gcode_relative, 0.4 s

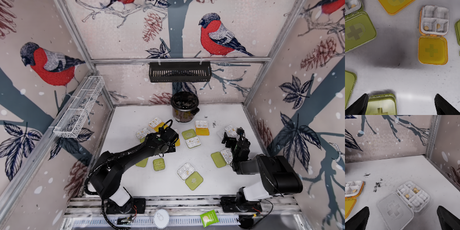R 367 -336 107, 95 -18 -23, -19 -98 -1, 91. L 290 107 95, 43 1 -90, 11 -99 4, 86. Camera -118 50 887, 65 0 -76, -1 -100 -1

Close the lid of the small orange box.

T2 G91 G1 X34.6 Y-41.3 Z-11.8 A2.8 B-15.6 C-3.9 S86.3
